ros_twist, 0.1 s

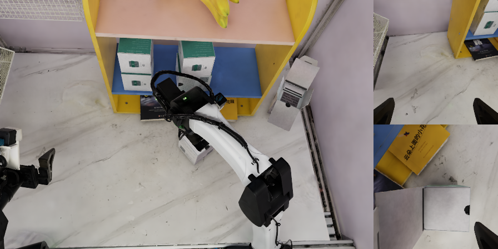R 357 -115 158, 27 -26 -93, -79 -61 -6, 93. L 257 304 243, 87 -14 -48, -16 -99 0, 94. Camera -4 -15 950, 42 -8 -90, -3 -100 8

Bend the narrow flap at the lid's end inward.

right_twist: {linear: {x: 0.028, y: 0.008, z: -0.076}, angular: {x: 0.47, y: 0.40, z: 0.05}}
right_gripper: {position: 0.094}
left_twist: {linear: {x: 0.000, y: 0.000, z: 0.000}, angular: {x: 0.00, y: 0.00, z: 0.00}}
left_gripper: {position: 0.094}
